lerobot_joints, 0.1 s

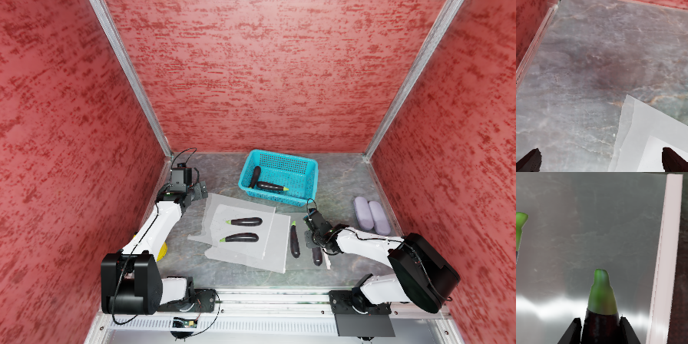R joints 36 81 30 -18 11 24, 237 -179 17, 40 2 -91, 17 -99 5, 28. L joints 0 76 54 -25 -11 -11, 366 332 173, 66 19 -73, 26 -96 -1, 91. Camera -116 49 880, 64 1 -77, 1 -100 0
{"right_j1.pos": 35.8, "right_j2.pos": 81.5, "right_j3.pos": 30.3, "right_j4.pos": -18.4, "right_j5.pos": 10.8, "right_j6.pos": 23.8, "right_grip.pos": 30, "left_j1.pos": 0.0, "left_j2.pos": 75.6, "left_j3.pos": 53.5, "left_j4.pos": -25.3, "left_j5.pos": -10.6, "left_j6.pos": -11.3, "left_grip.pos": 100}

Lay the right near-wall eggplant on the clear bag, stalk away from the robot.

{"right_j1.pos": 35.4, "right_j2.pos": 80.5, "right_j3.pos": 29.4, "right_j4.pos": -15.7, "right_j5.pos": 9.5, "right_j6.pos": 23.5, "right_grip.pos": 0, "left_j1.pos": 0.0, "left_j2.pos": 75.6, "left_j3.pos": 53.5, "left_j4.pos": -25.3, "left_j5.pos": -10.6, "left_j6.pos": -11.3, "left_grip.pos": 100}
